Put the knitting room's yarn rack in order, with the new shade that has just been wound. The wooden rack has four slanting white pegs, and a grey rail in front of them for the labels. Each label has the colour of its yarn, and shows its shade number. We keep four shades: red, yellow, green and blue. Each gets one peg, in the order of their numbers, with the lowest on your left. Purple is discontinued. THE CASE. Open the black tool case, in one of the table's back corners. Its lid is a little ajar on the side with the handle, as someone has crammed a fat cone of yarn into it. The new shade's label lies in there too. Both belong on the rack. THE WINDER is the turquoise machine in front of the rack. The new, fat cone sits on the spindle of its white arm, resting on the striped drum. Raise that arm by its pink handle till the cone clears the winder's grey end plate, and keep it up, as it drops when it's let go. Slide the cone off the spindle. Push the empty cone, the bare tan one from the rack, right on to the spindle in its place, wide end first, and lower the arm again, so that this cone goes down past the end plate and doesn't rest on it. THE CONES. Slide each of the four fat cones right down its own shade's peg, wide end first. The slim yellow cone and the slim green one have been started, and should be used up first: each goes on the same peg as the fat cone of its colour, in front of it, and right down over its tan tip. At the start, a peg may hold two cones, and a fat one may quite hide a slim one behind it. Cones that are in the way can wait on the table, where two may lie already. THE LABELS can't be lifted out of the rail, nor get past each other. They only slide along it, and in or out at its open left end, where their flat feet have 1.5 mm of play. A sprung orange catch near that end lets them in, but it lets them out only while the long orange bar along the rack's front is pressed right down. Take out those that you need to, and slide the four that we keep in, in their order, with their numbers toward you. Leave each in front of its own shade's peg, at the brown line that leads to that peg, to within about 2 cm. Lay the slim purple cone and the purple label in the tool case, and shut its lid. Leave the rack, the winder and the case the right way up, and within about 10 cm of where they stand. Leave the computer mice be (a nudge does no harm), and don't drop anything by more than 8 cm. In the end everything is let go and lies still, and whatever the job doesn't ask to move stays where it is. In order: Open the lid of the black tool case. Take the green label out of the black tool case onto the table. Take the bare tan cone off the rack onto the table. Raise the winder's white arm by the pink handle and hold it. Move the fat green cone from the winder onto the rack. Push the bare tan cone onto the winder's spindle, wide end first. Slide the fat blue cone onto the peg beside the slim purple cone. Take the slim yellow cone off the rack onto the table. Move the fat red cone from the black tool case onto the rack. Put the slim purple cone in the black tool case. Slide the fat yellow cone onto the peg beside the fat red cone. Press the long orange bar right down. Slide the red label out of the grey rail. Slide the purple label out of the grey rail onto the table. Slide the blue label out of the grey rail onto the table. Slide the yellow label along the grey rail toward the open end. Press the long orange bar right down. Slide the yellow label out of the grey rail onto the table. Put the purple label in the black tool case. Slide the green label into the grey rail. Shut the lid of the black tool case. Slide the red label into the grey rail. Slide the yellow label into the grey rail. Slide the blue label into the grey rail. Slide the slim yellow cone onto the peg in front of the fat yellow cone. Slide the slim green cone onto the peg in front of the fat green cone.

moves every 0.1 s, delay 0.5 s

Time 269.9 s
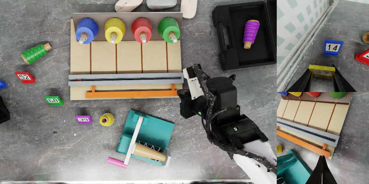C584 R539666271461581543590525535000 L385673266464567564590508543044

hold
hold
R498498495496502499500 L500502500
R496495490493505498500 L500505500
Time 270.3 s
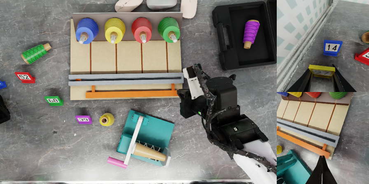C584 R539666271461581543590525535000 L385673266464567564590507543044

R482480484490508496540 L500504500499500500540
R469465479488509494540 L500503500500500500540
R455455475487511492540 L500500501500500500537
R453457470485514489539 L500500501500500500506
R451469465484517485531 L502501496499500500500
R452484463482519481512 L503501492497500499500
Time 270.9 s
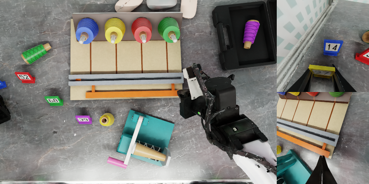C584 R537665270464584541592524531015 L385675266464568564590507543048

R452499462485520478500 L507497485497500499500
R453504463490521476500 L509490481497500499500
R451510466498521477500 L510484479
R449514470505520479500 L510484480498500499500
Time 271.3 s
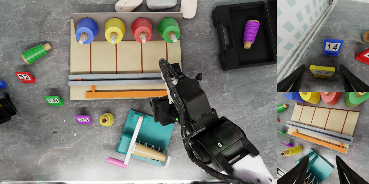C584 R515644264468586539593522528078 L385674266464568564590507543085

R446524474513519485500 L508490484498500499500
R444531479520517490500 L506495487498500499500
R450538485524514496500 L505501491497500499500
R454541492526512502500 L504503493497500499500
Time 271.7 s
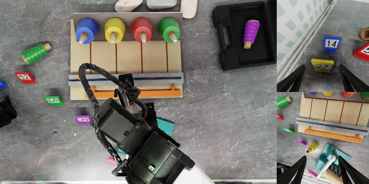C584 R490641253485593534598510517078 L386671263464567565590507543085

R473538504522509503500 L503502495
R487535514518507503500 L503502496
R500529517511505499500 L503501496
R507525518506504497500 L502500497
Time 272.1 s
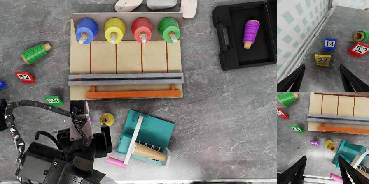C584 R466650242495588548600501508078 L388666260464566566590507543085

R507517514504503496500 L501500497
R509514511503503495500 L501501498
R508512507502502494500
R508513504502502494500
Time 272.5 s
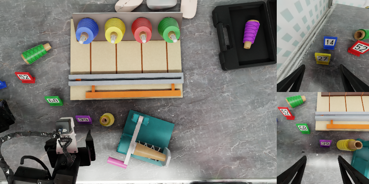C584 R458660240494579561600504504078 L388667259464567565590507543085

R509513504502502494500
R509512504502502494500
R508511503501501494500
R507508502501501495500
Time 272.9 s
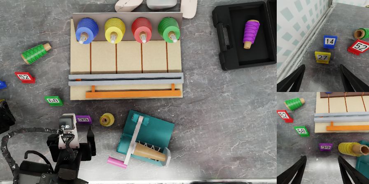C584 R458662243493578563600506503078 L388667259464568564590507543085

R505504502
R504500501
R503499500
R502499500
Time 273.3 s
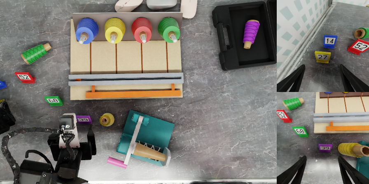C584 R459663243495577564600504502078 L388667259464568564590507543085

hold
hold
hold
hold
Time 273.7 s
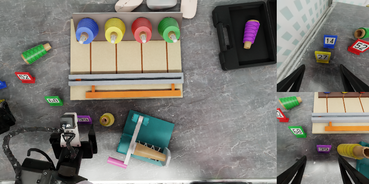C584 R460665244498576565600501502078 L388667258464568564590507543085

hold
R498501502
R497503505500500502500
R497509510
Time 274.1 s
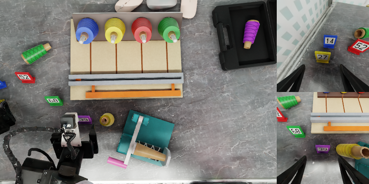C584 R460665244499576564600500501078 L388667259464568564590507543085

R496515514
R497522516
R498526516
R499522511
R498516507499498500500
R495510502
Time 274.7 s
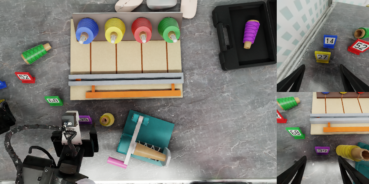C584 R460665246499576565600502500078 L388667259464568564590507543085

R494506499499498501500
R494504499499498502500
R494503499499498502500
R494502499499498502500
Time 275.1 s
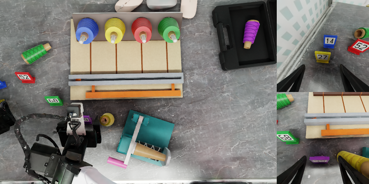C584 R462672251501576565600500498078 L388667258464568564590507543085

R495503498499498501500
R496503498499498501460
R497503498498498501460
R498503498498498500460
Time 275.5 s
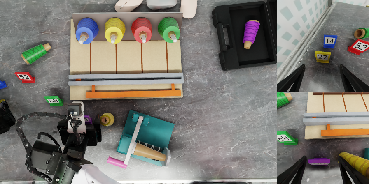C584 R462673252501576565600500499078 L388667258464568564590507543085

R499503497498499500460
R500503497498499500460
R501503497498500500460
R502500497498500499490
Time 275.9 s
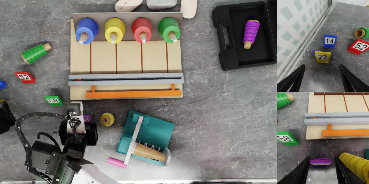C584 R461672252499576565600501500044 L388667259464568564590507543085

R504496496498500498490
R505485496498500497490
R506474496497500497490
R509456497498499497490
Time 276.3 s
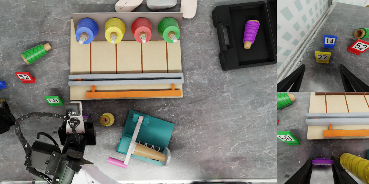C584 R461672252499576565600501500043 L388667259464568564590507543085

R509438501500499498490
R521422509501498501490
R533407516501498504490
R551406524502498505490
R562413527502498505490
R571434527502497503490
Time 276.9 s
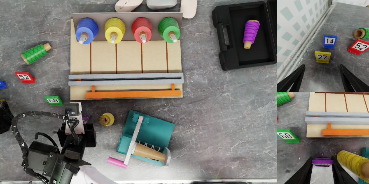C584 R462669250502579561600496502043 L388667259464568564590507543085

R571449527501496502490
R572460527502496502490
R569463530504495503490
R571468529504494504490
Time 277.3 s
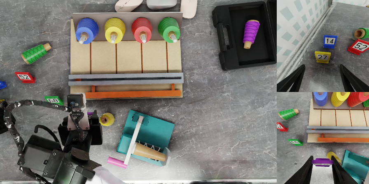C584 R474645257497580560600502503043 L388667259464568564590507543085

R571471529505494504490
R571478528501494503490
R569483527498494501490
R567490528496493501490
